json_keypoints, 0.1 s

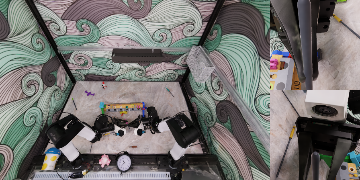R 214 -22 113, -8 97 -21, 51 22 83, 4. L 234 4 93, 34 -90 -27, -58 2 -81, 31. Camera -134 -53 896, 65 -1 -76, 0 -100 1
{"right": {"points": [223.8, -139.1, 138.6, 207.8, -25.0, 103.0, 220.1, -19.5, 123.2]}, "left": {"points": [193.2, 112.4, 125.5, 219.4, 5.1, 72.2, 249.1, 3.9, 113.5]}}

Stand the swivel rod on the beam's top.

{"right": {"points": [223.8, -139.1, 138.4, 208.9, -24.5, 104.5, 219.0, -20.0, 121.2]}, "left": {"points": [195.3, 110.5, 126.7, 221.9, 2.6, 74.5, 251.4, 1.8, 116.4]}}
